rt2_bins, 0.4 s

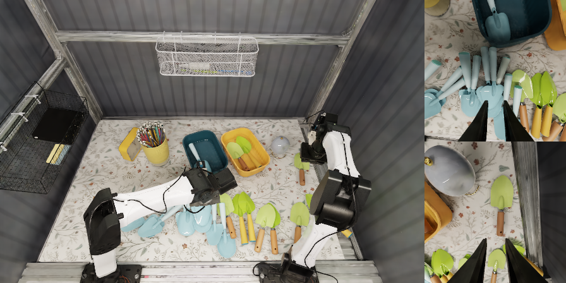R 390 -436 135, 22 -5 -97, -23 -97 -1, 33. L 243 -13 123, 39 4 -92, 12 -99 1, 26. Camera -106 -40 893, 62 -1 -79, -1 -100 0

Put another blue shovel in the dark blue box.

0 128 123 103 132 142 126 165 129 129 123 132 129 128 184
